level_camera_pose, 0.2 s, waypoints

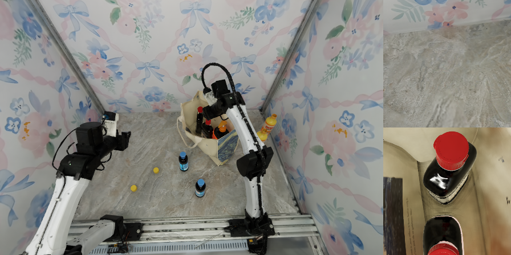R 93 649 589, -25 84 49, 88 -2 48, 58. L -298 574 409, 13 52 84, 99 1 -15, 56. Camera 918, -1 80 61, 100 1 0
R523662397475584549588498548058 L425643352513552584599501485056

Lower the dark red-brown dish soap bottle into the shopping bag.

R525652396466571562588499548059
